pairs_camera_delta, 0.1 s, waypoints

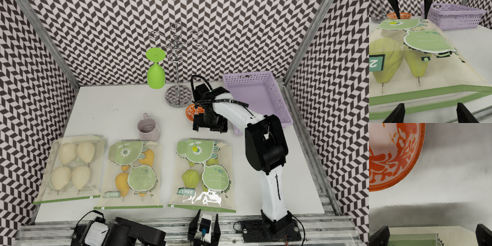R 109 32 925, 4 48 87, 99 7 -9, 94. L 84 332 756, 28 -66 69, 96 19 -21, 59. Camera 861, -2 -55 -83

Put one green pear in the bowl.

R: position x=-2 y=+11 z=+10 rotation rx=+1.0 ry=-0.7 rz=-0.1 | L: position x=-4 y=+3 z=+11 rotation rx=+1.5 ry=-1.6 rz=+0.9 grip=-1
